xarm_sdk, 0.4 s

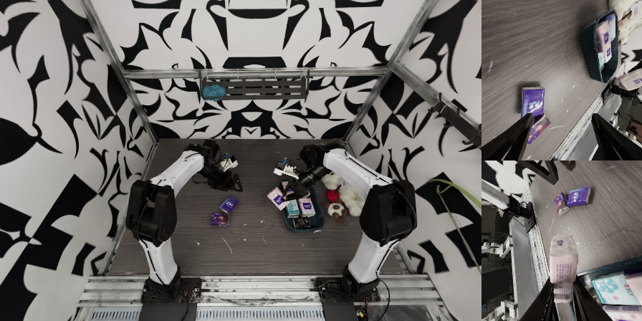R 279 -102 162, -32 67 -67, 71 -30 -64, 20. L 335 98 130, -11 -61 -79, -39 -71 60, 80. Camera -54 65 801, 63 0 -78, 0 -100 0
right.set_servo_cartesian([279.4, -101.7, 162.1, -136.2, -22.4, 47.0])
right.set_gripper_position(193)
left.set_servo_cartesian([335.1, 98.1, 130.3, 142.9, -9.0, -21.9])
left.set_gripper_position(781)

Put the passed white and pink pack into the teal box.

right.set_servo_cartesian([256.5, -147.1, 159.9, -153.3, -17.9, 65.3])
right.set_gripper_position(81)
left.set_servo_cartesian([333.2, 104.9, 101.1, 164.8, -4.7, -31.3])
left.set_gripper_position(795)
